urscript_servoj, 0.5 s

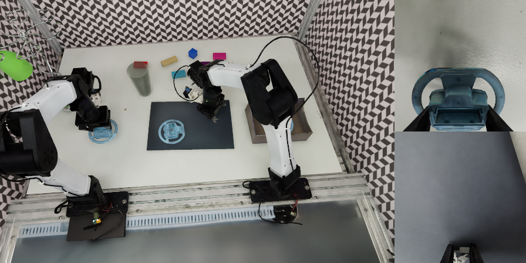R joints 33 117 82 -54 0 -22, 315 -103 17, -1 -2 -100, 82 -57 0, 15. L joints -1 89 59 -59 -1 -4, 259 302 72, 0 0 -100, 6 -100 0, 59. Camera -182 -31 836, 46 -1 -89, -7 -100 -2
servoj([0.5785, 2.0456, 1.4347, -0.9422, 0.0067, -0.3900]) # right
rq_move(213) # right
servoj([-0.0207, 1.5458, 1.0280, -1.0321, -0.0136, -0.0701]) # left
rq_move(93) # left

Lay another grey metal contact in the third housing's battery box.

servoj([0.6537, 2.0174, 1.6069, -1.1496, 0.0068, -0.3676]) # right
rq_move(229) # right
rq_move(113) # left
